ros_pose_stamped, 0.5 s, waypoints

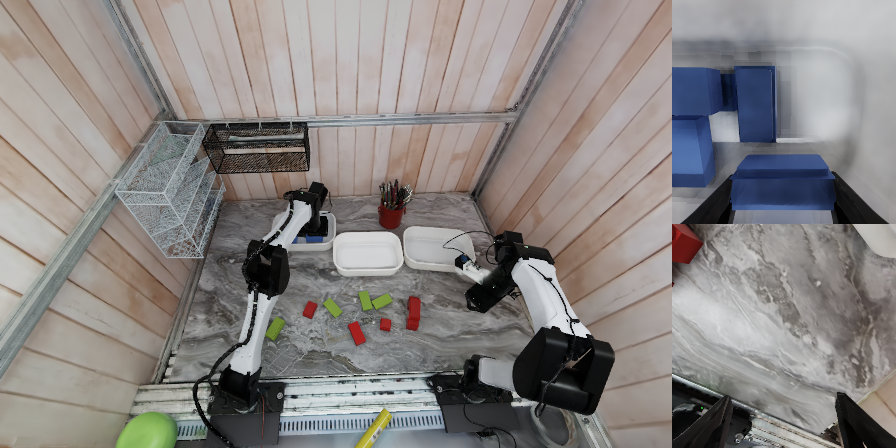R 205 -358 128, 7 4 -100, 54 -84 0, 76. L 512 127 62, 23 0 -97, -3 -100 -1, 63. Camera -121 48 897, 63 0 -78, -3 -100 -2
right_pose: {position: {x: 0.2050, y: -0.3577, z: 0.1283}, orientation: {x: -0.959, y: -0.281, z: -0.036, w: 0.008}}
right_gripper: {position: 0.0763}
left_pose: {position: {x: 0.5116, y: 0.1273, z: 0.0620}, orientation: {x: -0.993, y: 0.017, z: -0.116, w: 0.004}}
left_gripper: {position: 0.0630}

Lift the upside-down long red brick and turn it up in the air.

right_pose: {position: {x: 0.2048, y: -0.3578, z: 0.1282}, orientation: {x: -0.957, y: -0.287, z: -0.036, w: 0.009}}
right_gripper: {position: 0.0762}
left_pose: {position: {x: 0.5120, y: 0.1285, z: 0.0471}, orientation: {x: -0.994, y: 0.017, z: -0.109, w: 0.000}}
left_gripper: {position: 0.0758}
